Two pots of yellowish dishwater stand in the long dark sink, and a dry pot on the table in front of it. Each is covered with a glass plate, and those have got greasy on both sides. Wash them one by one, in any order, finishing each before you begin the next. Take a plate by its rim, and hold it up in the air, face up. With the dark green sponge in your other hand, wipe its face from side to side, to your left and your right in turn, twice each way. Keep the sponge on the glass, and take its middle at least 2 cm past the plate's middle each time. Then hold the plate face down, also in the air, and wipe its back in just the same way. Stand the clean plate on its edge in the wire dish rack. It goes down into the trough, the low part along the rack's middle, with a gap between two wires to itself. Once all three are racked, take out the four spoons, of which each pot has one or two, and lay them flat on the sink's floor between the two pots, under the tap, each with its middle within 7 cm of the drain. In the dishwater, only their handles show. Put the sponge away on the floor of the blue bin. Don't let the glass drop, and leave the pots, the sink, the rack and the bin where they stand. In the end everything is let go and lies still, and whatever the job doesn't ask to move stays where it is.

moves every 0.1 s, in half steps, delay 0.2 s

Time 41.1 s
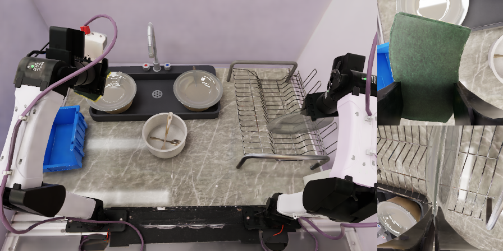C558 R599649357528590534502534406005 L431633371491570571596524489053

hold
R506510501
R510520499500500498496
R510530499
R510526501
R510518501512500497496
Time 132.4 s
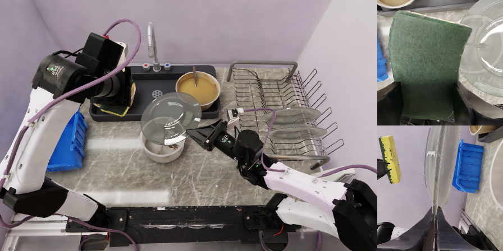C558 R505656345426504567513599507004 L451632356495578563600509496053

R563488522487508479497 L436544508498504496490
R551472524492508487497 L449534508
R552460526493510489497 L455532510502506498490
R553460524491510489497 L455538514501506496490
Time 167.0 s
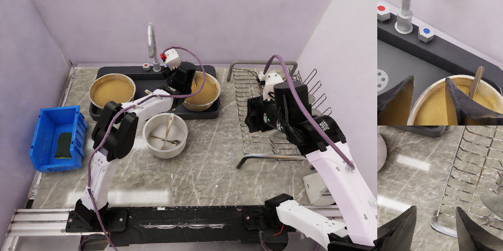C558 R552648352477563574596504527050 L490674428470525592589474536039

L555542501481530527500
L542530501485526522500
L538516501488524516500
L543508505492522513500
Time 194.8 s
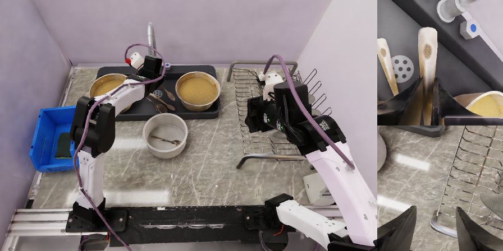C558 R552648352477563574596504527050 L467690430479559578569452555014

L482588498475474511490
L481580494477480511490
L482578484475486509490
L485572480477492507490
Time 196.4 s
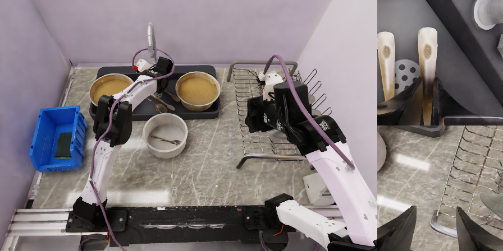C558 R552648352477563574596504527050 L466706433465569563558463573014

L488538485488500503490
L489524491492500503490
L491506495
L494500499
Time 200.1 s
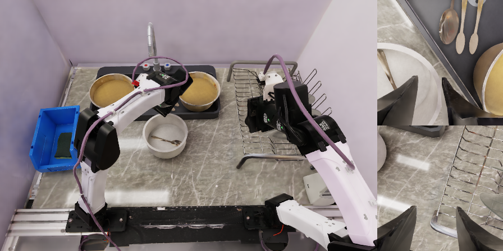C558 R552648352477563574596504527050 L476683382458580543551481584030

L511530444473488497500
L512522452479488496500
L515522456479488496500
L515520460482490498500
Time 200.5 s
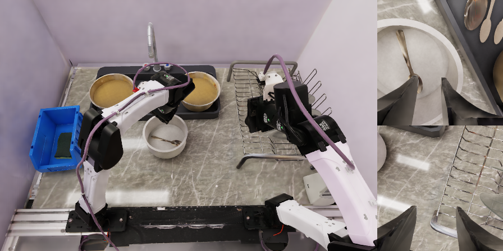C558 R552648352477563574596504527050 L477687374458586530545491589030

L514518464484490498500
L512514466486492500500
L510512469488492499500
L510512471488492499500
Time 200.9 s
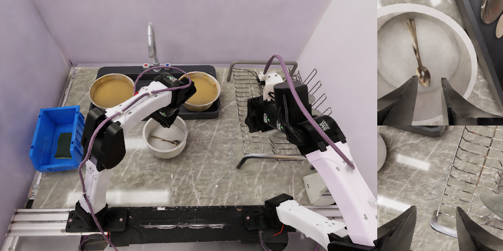C558 R552648352477563574596504527050 L478689370459589522541497591030

L508514471488494499500
L507512475490494499500
L506510481492496501500
L504510481492498503500
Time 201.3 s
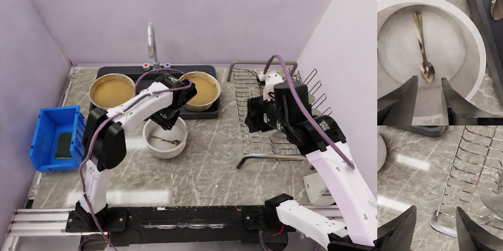C558 R552648352477563574596504527050 L479690367460590518539499592030

L502510484492498503500
L502508484492498503500
L502508484493498505500
L500508486495500505500
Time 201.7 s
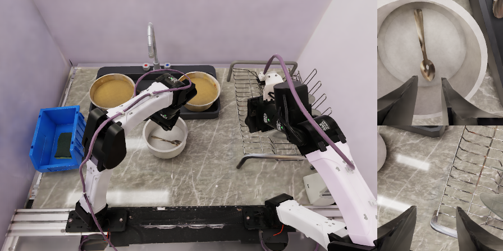C558 R552648352477563574596504527050 L480690367460590517538499593030

L501504492
hold
L498496502
L498496502
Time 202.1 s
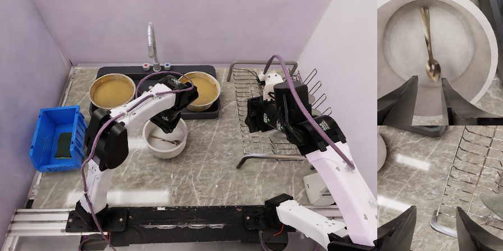C558 R552648352477563574596504527050 L480692365458590514538503593030

L500496502
L500496504
L500496504
L500498504
hold
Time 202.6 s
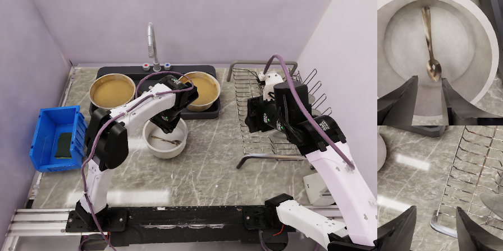C558 R552648352477563574596504527050 L480691364458590514537503593030

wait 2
L492524501497492492500
L488548501496486486500
L484576502494482483500
L485582506496480480500
L496562513502482480500
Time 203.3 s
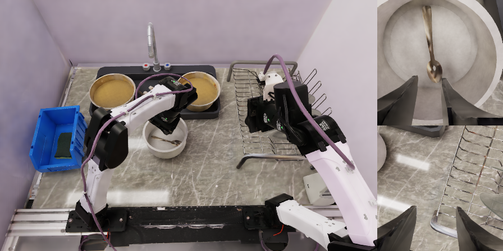C558 R552648352477563574596504527050 L479696364459591510535505593030

L506550513506488483500
L511542511508494487500
L509542509507496489500
L505532507505496491500
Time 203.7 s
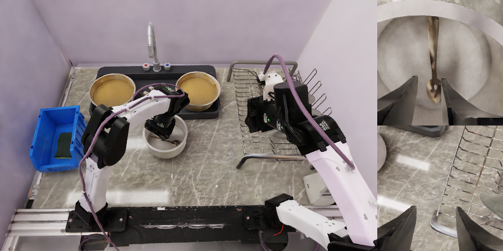C558 R552648352477563574596504527050 L476707364463593505528507596030

L505528505503498494500
L500528504503498496500
L498532500
L496528499
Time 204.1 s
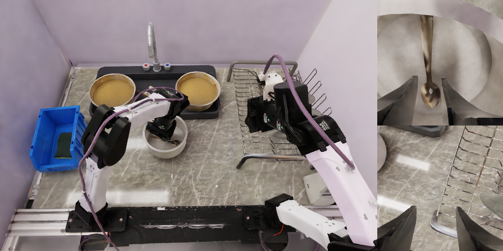C558 R552648352477563574596504527050 L477711365466594507528503596030

L496526500
L496528499
L494534497
L493534495
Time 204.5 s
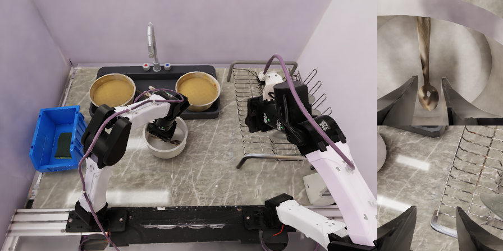C558 R552648352477563574596504527050 L478712365467594508528502596030

L494530497
L494526497
L493522495
L493520495
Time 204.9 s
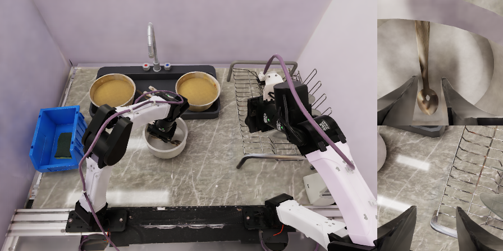C558 R552648352477563574596504527050 L478714365467594508528502596030

L491520493
L493518495
L496510499
L496508499
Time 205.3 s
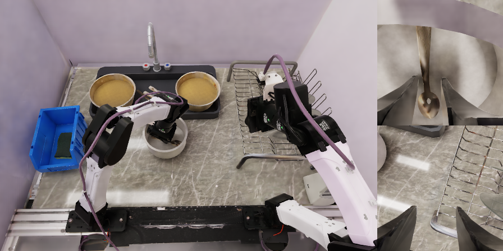C558 R552648352477563574596504527050 L478716365467594508528502596030

L498508498
L498508498
L498508500
L498508498
L496508499
L496508499
L498508498
L498508498
L498508498
L496508499498498500470
L498508498498498500470
L496508499498498500480
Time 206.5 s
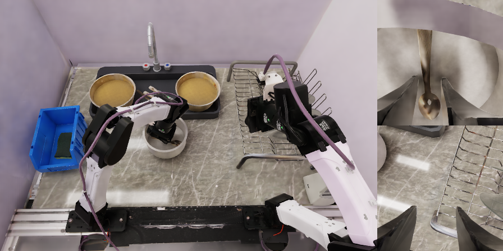C558 R552648352477563574596504527050 L477716365467594507528502596025

L495508495498500502493
L495508495498500502493
L495508495498500502493
L495486495
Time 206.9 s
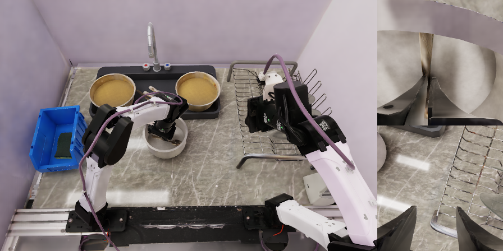C558 R552648352477563574596504527050 L478716365468594508527501596008

L495466495
L495444495
L495422495
L500392502
L505370507
L502354504
L498344496
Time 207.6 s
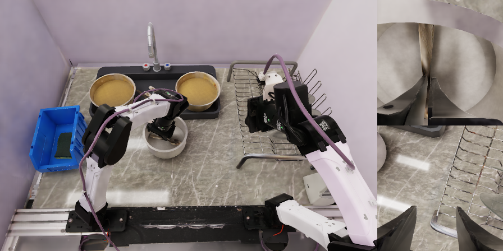C558 R552648352477563574596504527050 L477711364465594505527505596008

L493374491
L490406485
L490436483
L492448487
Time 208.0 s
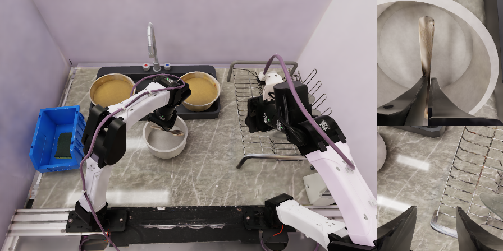C558 R552648352477563574596504527050 L478697367466594506527504596008

L497448494505500495493
L502448498507500495493
L502452502507500493493
L502462502507500495493
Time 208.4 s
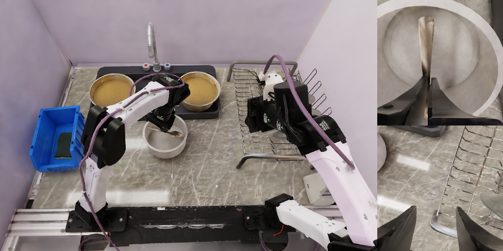C558 R552648352477563574596504527050 L477695364464593503527507596008

L502480500
hold
L502508502
L502512502
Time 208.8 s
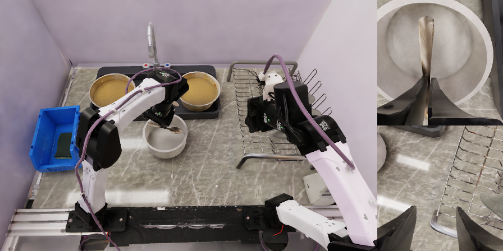C558 R552648352477563574596504527050 L477688365467594507527502596008

L502512502
L502510502
L502510502
L502510502
L502510502
L502510502
L502510502
L500506502
L500504502
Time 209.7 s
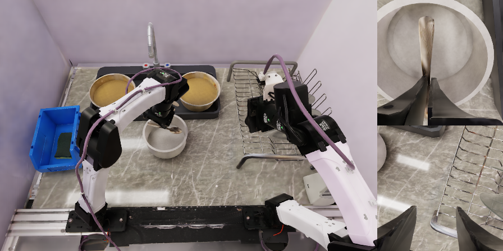C558 R552648352477563574596504527050 L477689365467594506526503596008

hold
hold
hold
hold
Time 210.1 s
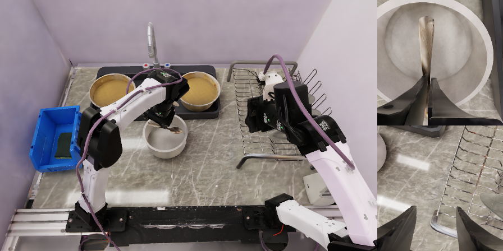C558 R552648352477563574596504527050 L477689365467594507526502596008

L489492524510500501493
L480484549523498503493
L469474574535498504493
L459466592543498505493
L462464583541500505493
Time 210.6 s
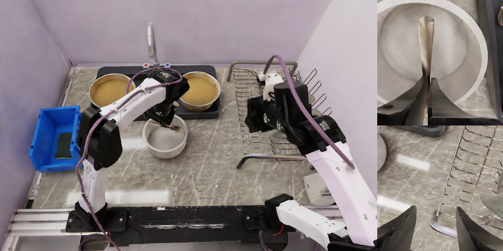C558 R552648352477563574596504527050 L477689368467594510526499597008

L462460587541502505493
L469454592545506505493
L469450594545506505493
L468460603543510505493
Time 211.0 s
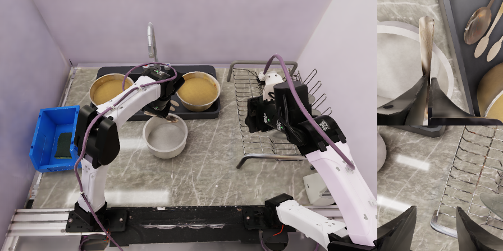C558 R552648352477563574596504527050 L472689379464591523524485596008

L473468606541512507493
L477478612539516507493
L484480585531512508493
L488498584525514509493
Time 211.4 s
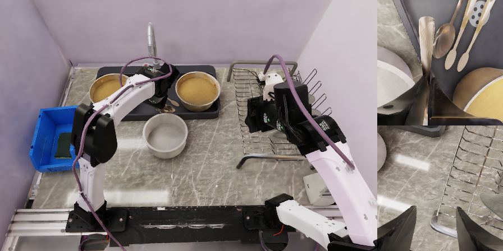C558 R552648352477563574596504527050 L469688392464586538527471592008

L492518586520516514493
L492534598518518516493
L490526580514514514493
L495512587520516512493
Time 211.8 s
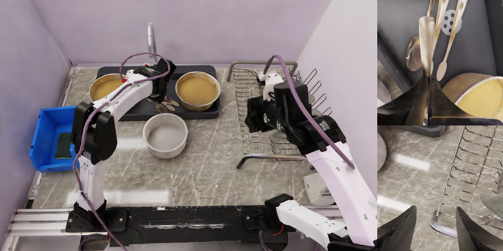C558 R552648352477563574596504527050 L468689403465581548534463587008

L502492597525518509493
L508490614531520508493
L506488594527516507493
L511492593531520504493
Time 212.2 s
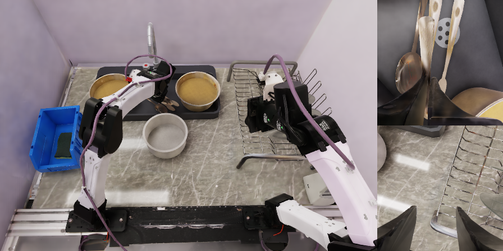C558 R552648352477563574596504527050 L468698411465578551542464583008

L517486593536522500493
L524478594538522497493
L526494581530522494493
L524510566517522494493
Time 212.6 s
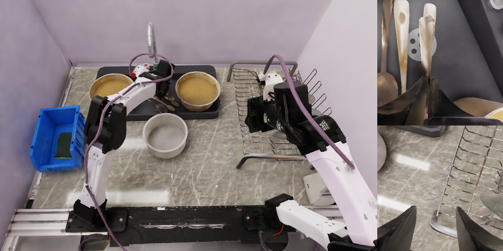C558 R552648352477563574596504527050 L470700422469572562550457575008

L525514553511520493493
L520498544511516493493
L517482540509510491493
L515470536507508491493
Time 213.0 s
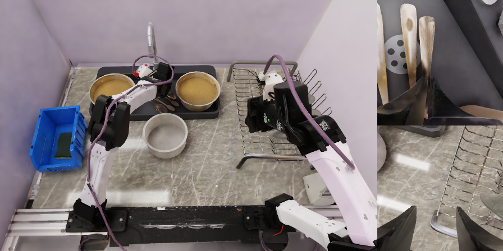C558 R552648352477563574596504527050 L472707428474571566555455570008

L512474533505506493493
L505490522498504496493
L500500514494504499493
L500504514492504497493
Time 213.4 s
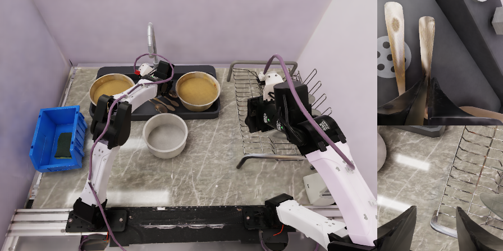C558 R552648352477563574596504527050 L474707431478571567555453569008

L499500512494504497493
L499492512
L499490510
L499488510
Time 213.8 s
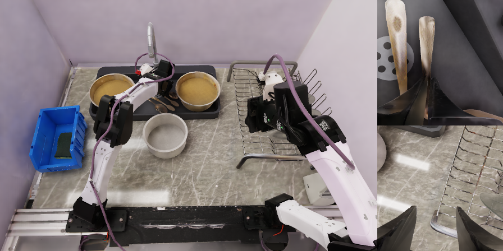C558 R552648352477563574596504527050 L474710431478575563556457571008

L499488510
L499488510
L499488512
L499488512
